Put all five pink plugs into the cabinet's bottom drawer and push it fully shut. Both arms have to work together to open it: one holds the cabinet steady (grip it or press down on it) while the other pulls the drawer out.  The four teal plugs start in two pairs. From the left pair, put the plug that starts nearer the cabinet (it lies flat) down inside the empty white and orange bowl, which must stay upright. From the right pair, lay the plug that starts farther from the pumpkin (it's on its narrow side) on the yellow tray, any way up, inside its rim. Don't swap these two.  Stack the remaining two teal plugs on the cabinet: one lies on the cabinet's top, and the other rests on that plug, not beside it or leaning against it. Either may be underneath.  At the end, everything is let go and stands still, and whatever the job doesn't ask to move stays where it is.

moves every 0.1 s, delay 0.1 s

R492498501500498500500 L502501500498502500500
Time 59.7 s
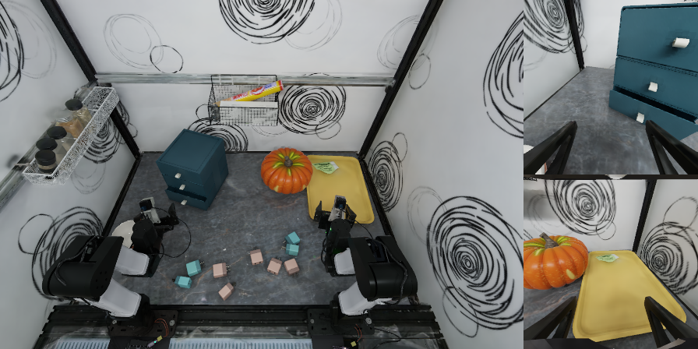C549 R567691379519517597598497482092 L402695377483522596598492519091

R484495503499496500500 L503502501497504500500
R470490506499493500494 L505503501494508500487
R462484509500492501494 L507500502493511501487
R463482510500493501500 L508499503493512501493
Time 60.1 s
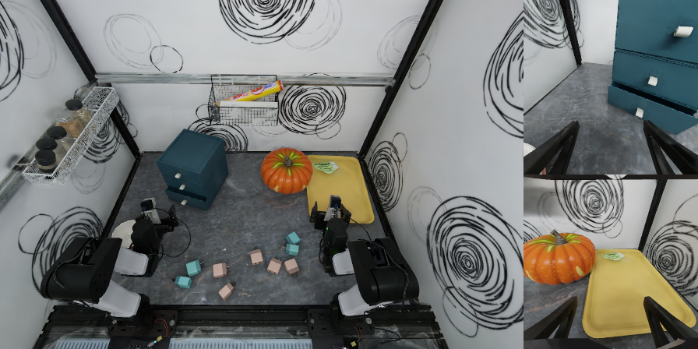C549 R560690379512519598599496488088 L403697377487526596598492516082

R464485509498494501494 L511502503491514502489
R465487508497494501495 L512507502489515502489
R463486508497494501500 L512508502488516503494
R474490506498496501500 L510505501491513502500
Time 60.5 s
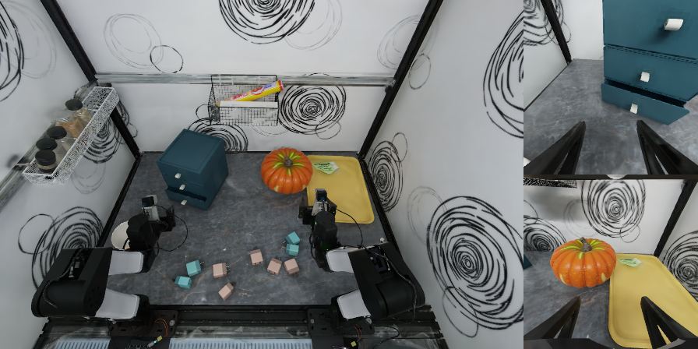C549 R547686382501520598600496500082 L405697377498534594600494505068

R474489506498496501495 L510504500492512502491
R471487507498495501495 L510504499492512502491
R461482509499493501500 L509502501492512503495
R470483508500495502500 L507498502495510502500
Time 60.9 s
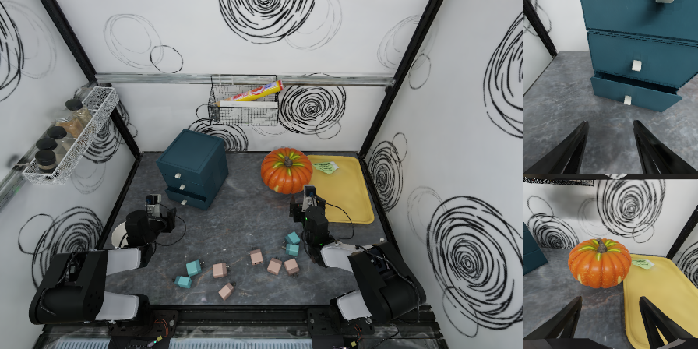C549 R536683384493523597600496508078 L408700377508543590600495494060

R471486507499495501494 L506498501496509502493
R470490507498495501494 L506499500496509502493
R461487509497493501500 L506498501496509502500
R469490508498495501500 L505495502498507502500
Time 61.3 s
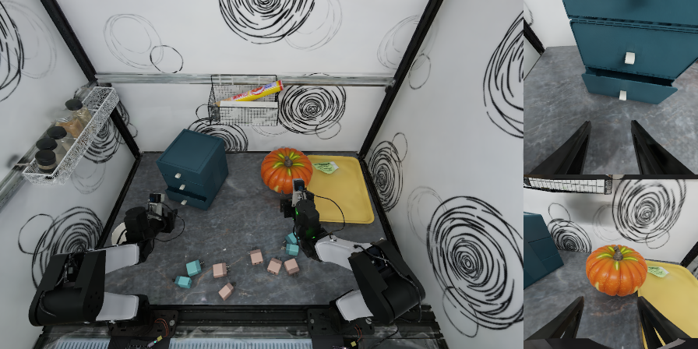C549 R525679386485523596599496516073 L409701377514549586599496486053

R470490507498495500494 L504495502498506502495
R467492507497494500494 L503496502498506502495
R459489509497492500500 L503495503498507502500
R468489507498494501500 L502494503499505502500
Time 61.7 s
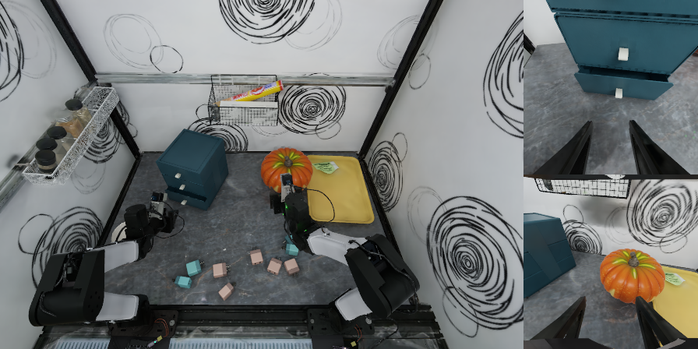C549 R514676389478525594597496524068 L411702377518553583598497481049

R468490507498493501495 L503496502499505501500
R465491506497492500495 L503499502499505501500
R456488508497490500500 L503498503498506501500
R464489505498492501500 L502497504499504501500
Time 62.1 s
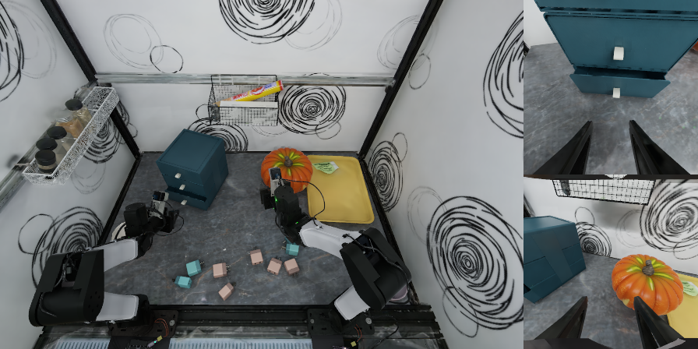C549 R504672391471526592595496531063 L412702377521555581597498477049

R465490505497492501494 L502500504499504501495
R464492506497491500494 L502503504499503501495
R456489508497490500500 L503505505498504501500
R464490505497491500500 L502501505499503501500
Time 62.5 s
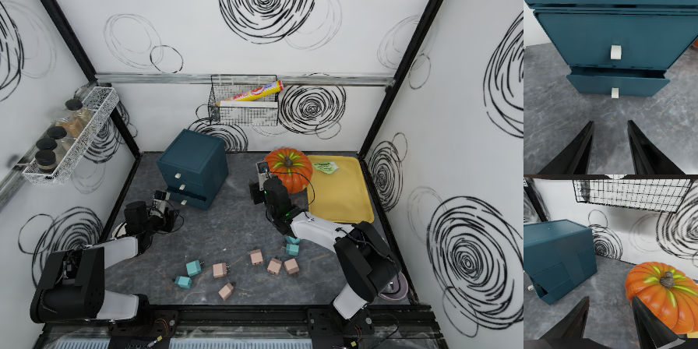C549 R493669394464528589592497539058 L412703378522556580597498474044

R464490503497491500495 L503499506500503500500
R462491504497491499495 L504500506500504500500
R455489506497489499500 L505502506500504500500
R464493504498491499500 L504501505500504501500
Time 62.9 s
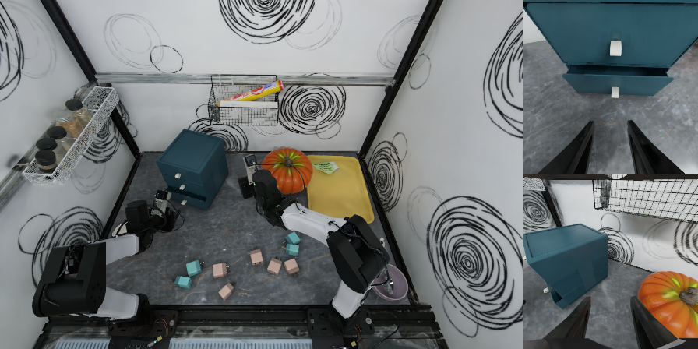C549 R482665396456530585589498546054 L412705379523558578596498473044

R465493503497491499494 L504499506501504501500
R463493503497491498494 L504499507501504501500
R454489506497489498500 L505500508501504500500
R463491502498491498500 L504499507501503500500
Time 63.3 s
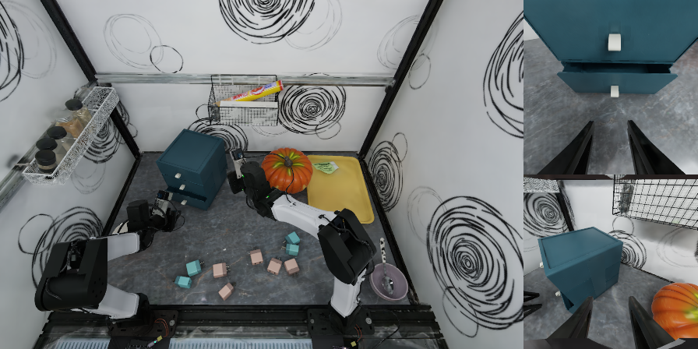C549 R470662398449531580584499554049 L412707379524559577596499472044

R465493502498490498495 L504497507502503500500
R463495502497490497495 L504496507502503500500
R456492505497489497500 L504496508502503500500
R466495501498491498500 L504496507503503500500
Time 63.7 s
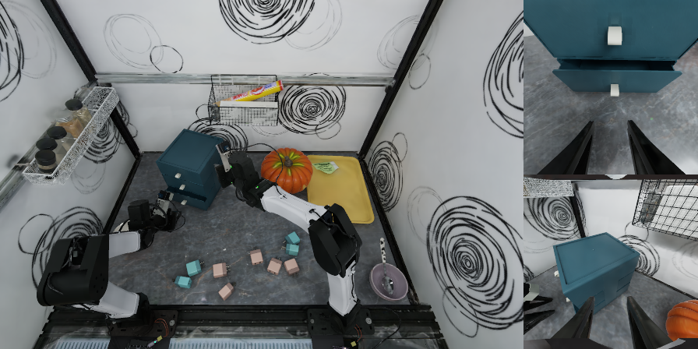C549 R459658401443533575579500561045 L413708380524561576596498471044

R467498501498491497500 L505496507503503500500
R469501503497492497500 L505496507503503500500
R466498506498492498500 L505496507503502500500
R473501502498493498500 L504496507503502500500
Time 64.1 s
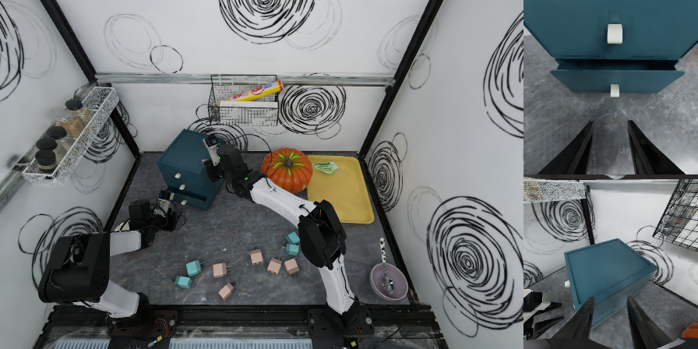C549 R449655403437534570575500566045 L413709380524561576596498471044

R478504501498494497495 L504495507503502500500
R481505503498495498495 L503496507503502500500
R482504504499496498500 L503496507503502500500
R484506503499497498500 L503496507503502500500
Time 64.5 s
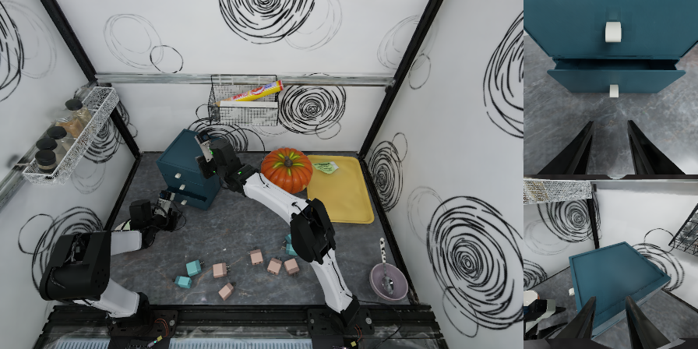C549 R443654405435535567572500570041 L413709380525561576595498470044

R485506502499497498500 L504495507503502500500
R488504500 L504494507503502500500
R488504501 L504495507503502500500
R489504502 L503496507
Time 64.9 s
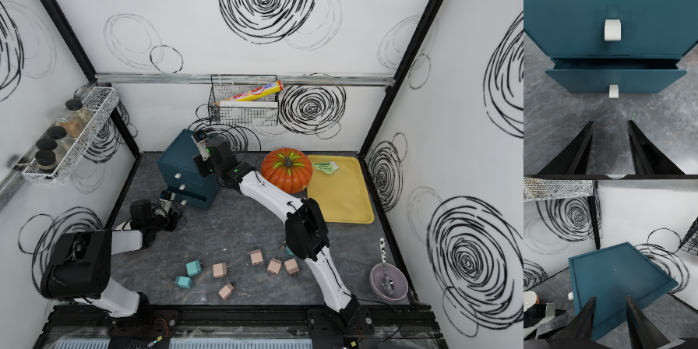C549 R440656406434537566571500571041 L413710381525561576595498470044

R488503504 L503497508
R490504502 L503496507
R492504500 L503494507503502500500
R494503498 L503493507503501500500
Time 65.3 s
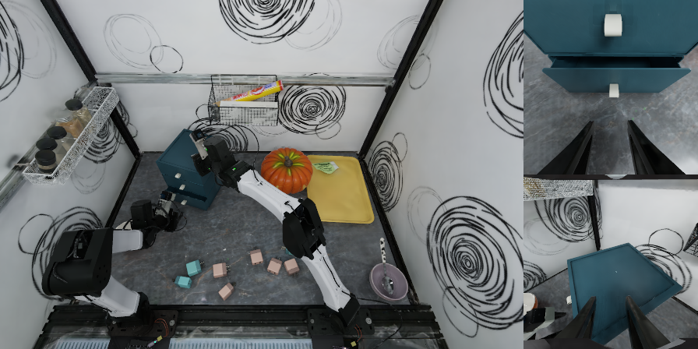C549 R439656408434537566571500571041 L413711381525561575595498470044

R493502498 L503493507503502500500
R494501499 L503494507
R495501499 L503494506
R496501499 L503494506
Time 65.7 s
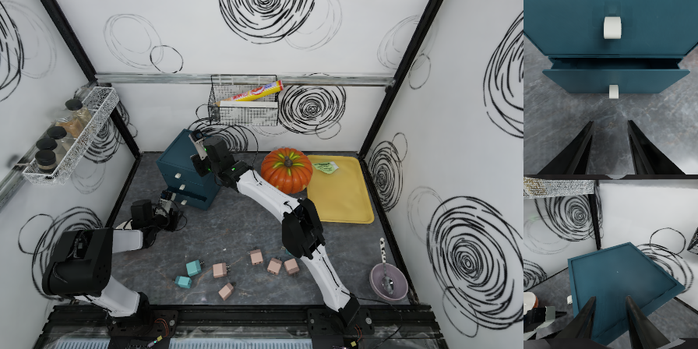C549 R438656408434538565570500571041 L413710381525560576595499470044

R496501499 L503494506
R496501499 L503494506
R496501499 L503494506
R496501499 L503494506
R496501499 L503495505
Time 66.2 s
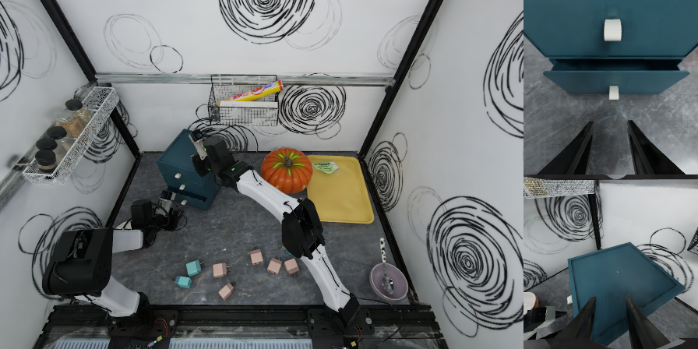C549 R438656408434538565570500571041 L413710382525560576595499470044

R497501499 L502497502
R498500499
hold
hold
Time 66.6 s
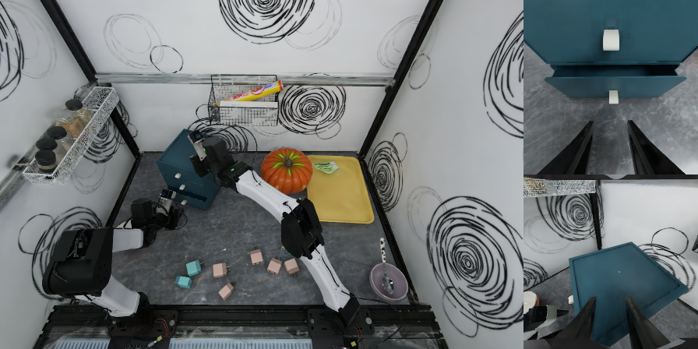C549 R437657407434538565570500572041 L414709383526559577595499469044

hold
R499502500 L502502504500500500492
R499505500 L503505507500500500492
R499509500 L506507515500500500495
R499512500 L507506520
R499515499 L505502522
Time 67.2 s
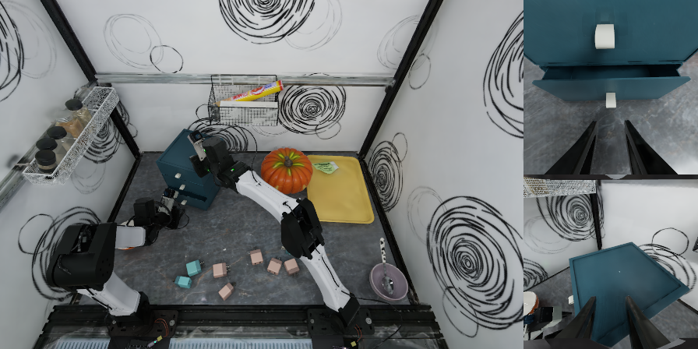C549 R437658407434538565570500572041 L416711385527559576594499467036

R499512499 L502500520500497500500
R499509499 L499499514500496500500
R499507499 L499501510499496500500
R500512500 L498503504498496500500
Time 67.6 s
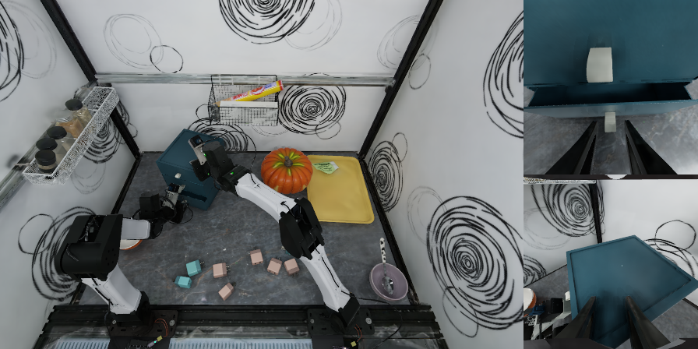C549 R437662407434539564569500572041 L418711391528558576594500466036

R501520499 L497504502498496500500
R502528498 L496503500498496500464
R503537498498501498500 L496503500498497500464
R504539497496501496500 L497503500498497500485
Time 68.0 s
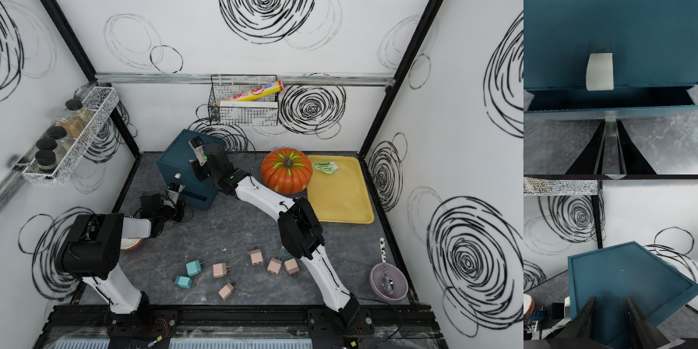C549 R435661408431531566569500572040 L418710392528558577594500466014

R505540497494501494500 L497503499498497500487
R505541496492501491500 L496503494498498500486
R506542496492501490500 L494504489498498500487
R506542496491501490500 L490504476
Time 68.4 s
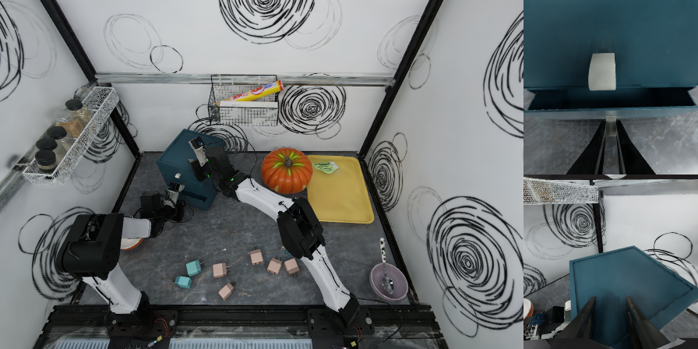C549 R435661408430526566569500572040 L418711392527558577594499467014

R506542495491501490500 L488504462
R506542495491501490500 L485505452
R506542496491501490500 L484505450
R506542496491501490500 L486505453
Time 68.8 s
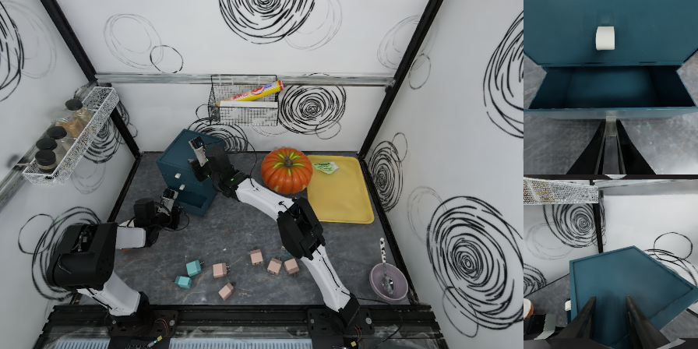C549 R435661408430526566569500572040 L415710382527558577595499468014

R506542495491501490500 L486505453
R506542495491501490500 L486506453
R506542496491501490500 L488506457
R506542496491501490500 L490506458
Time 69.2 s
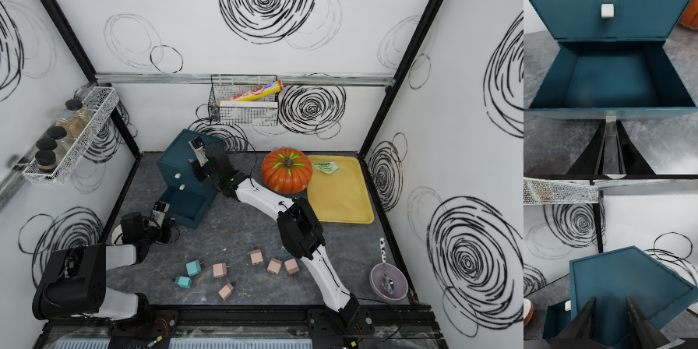C549 R435661408430526566569500572040 L410710369526558577595499468014

R506542496491501490500 L491507459
R506542495491501490500 L493507465
R506542495491501490500 L495507473
R506542495491501490500 L498507483
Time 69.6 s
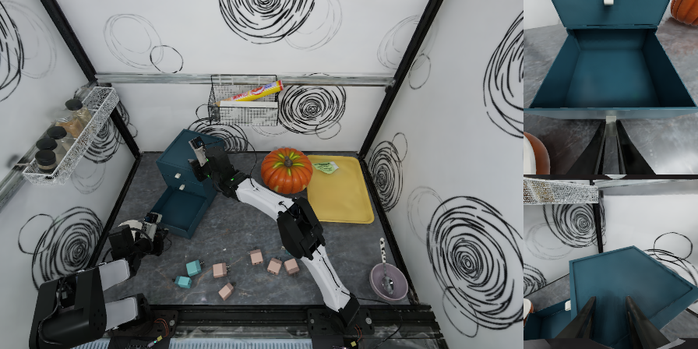C549 R435661408430526566569500572040 L407710359526557578595499469014

R506542495491500490500 L500506488
R506532495491501490500 L501506491497500500527
R507522495492501490500 L501506491498500500527
R510508493492501490500 L500505487498500500523
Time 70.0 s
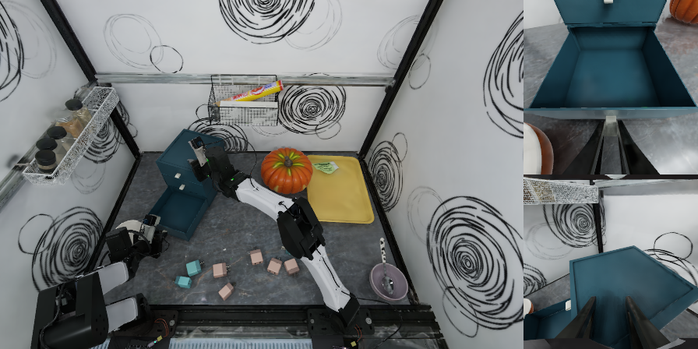C549 R435661408430527566569500573040 L406710357526557578595499468028

R513493490492501491500 L499504484
R512488490494501493500 L499503483497499499500
R521486481495504495500 L501502480496501499500
R529482471495508498500 L504501475494503499500
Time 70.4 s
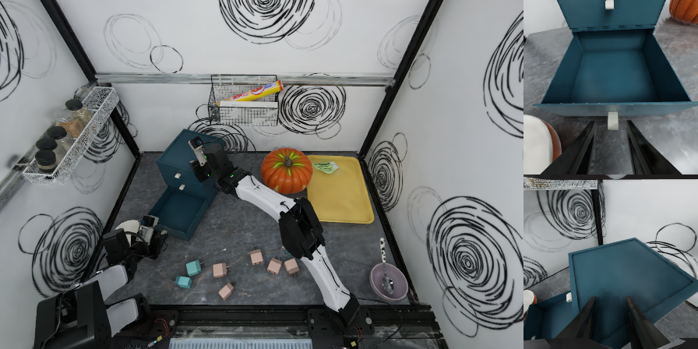C549 R436662406432536564569500573040 L405709356525556579595502469041

R531481469496509499500 L504502475494503499500
R532487469496512500500 L510501476492506499508
R533494471496514501500 L515501478490509500508
R537504471494517501500 L518497479490510501500
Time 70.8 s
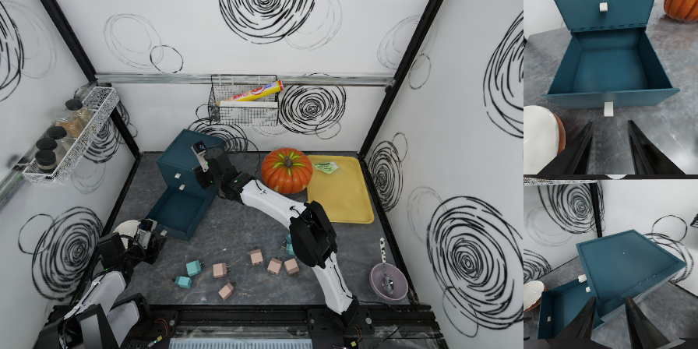C549 R443662396437542565572501569040 L405707351526558577594503466046

R529496481497514503500 L514498483492508501500
R529491482498515505505 L518498482491510502505
R532491480498516505505 L522499481489511503505
R537496474497518505500 L525494481489513505500
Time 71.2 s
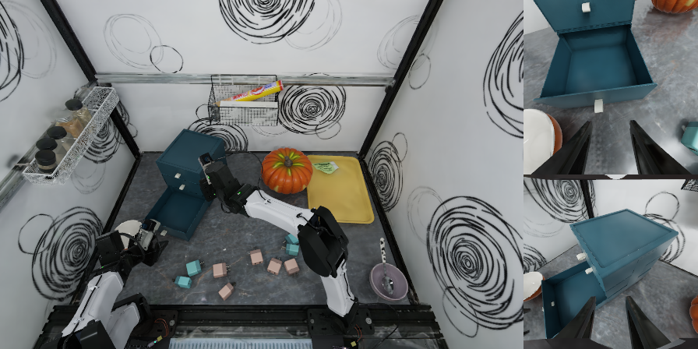C549 R450668387446549568579503561043 L409704348531563571590504457052

R529491481499515505500 L517496483491509504500
R529492481499516505500 L514499482490508505505
R532496479498517505500 L515500480489508507505
R538503473496518504500 L520496479490511508500
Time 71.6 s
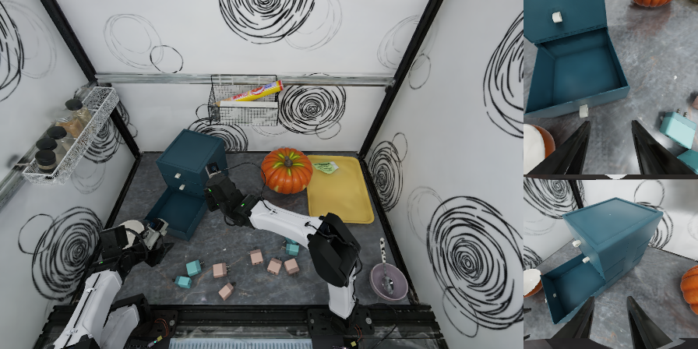C549 R456670379453551572586505551044 L416700345537568563583506445056

R531499479498515504500 L513496483492507507500
R533499480498516504506 L511498482492506508505
R536503478497517504506 L512499481491507509505
R541509472495519503500 L517495480491510510500
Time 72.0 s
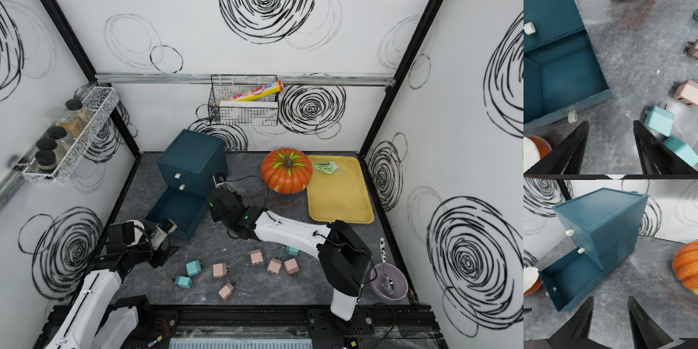C549 R462673371460554575591509542048 L422697342540573556575509435061

R534504479497515503500 L509496484493506508500
R535504479497516503500 L507500484493505508500
R538507478497517503500 L507504482492505509500
R542512471495519503500 L512502481493507510500
